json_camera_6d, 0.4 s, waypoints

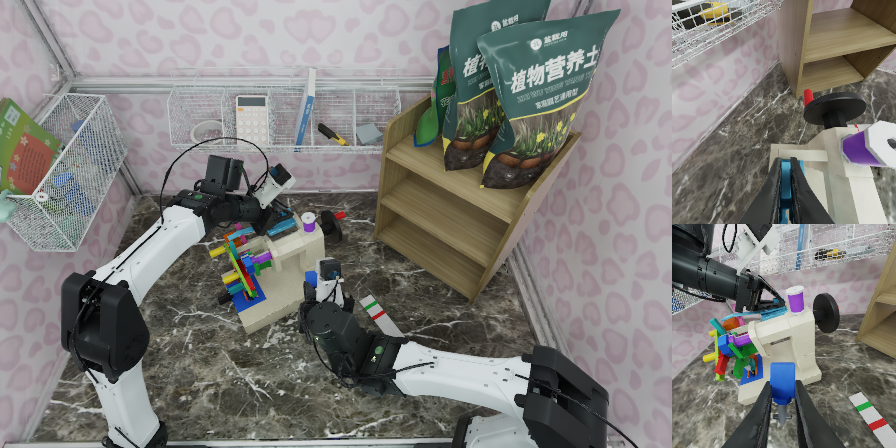R -46 123 764, -35 -51 79, 93 -8 36, 23. L -112 -26 879, 68 5 73, 53 66 -53, 8. Camera 879, -1 -64 -77
{"right": {"position": [-0.046, 0.123, 0.764], "rotation": [0.123, -0.858, -0.499, 0.930, -0.076, 0.360], "gripper": 0.023}, "left": {"position": [-0.112, -0.026, 0.879], "rotation": [0.509, -0.750, -0.423, 0.529, 0.660, -0.533], "gripper": 0.008}}

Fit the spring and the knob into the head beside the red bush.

{"right": {"position": [-0.046, 0.123, 0.764], "rotation": [0.124, -0.857, -0.500, 0.930, -0.076, 0.361], "gripper": 0.000}, "left": {"position": [-0.108, -0.019, 0.884], "rotation": [0.509, -0.752, -0.419, 0.524, 0.657, -0.543], "gripper": 0.000}}
